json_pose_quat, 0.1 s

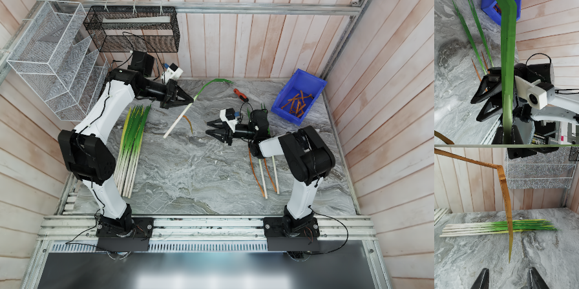R 329 -4 175, 12 99 -1, 99 -12 -2, 31. L 375 64 279, 4 -89 -45, -21 -45 87, 8. Camera -140 -26 895, 48 -1 -88, 0 -100 1
{"right": {"position": [0.329, -0.004, 0.175], "rotation": [0.471, -0.536, -0.467, -0.523], "gripper": 0.031}, "left": {"position": [0.375, 0.064, 0.279], "rotation": [0.520, 0.847, -0.081, 0.072], "gripper": 0.008}}

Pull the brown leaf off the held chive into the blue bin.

{"right": {"position": [0.329, -0.004, 0.176], "rotation": [0.471, -0.536, -0.467, -0.522], "gripper": 0.032}, "left": {"position": [0.373, 0.062, 0.283], "rotation": [0.521, 0.845, -0.088, 0.077], "gripper": 0.005}}
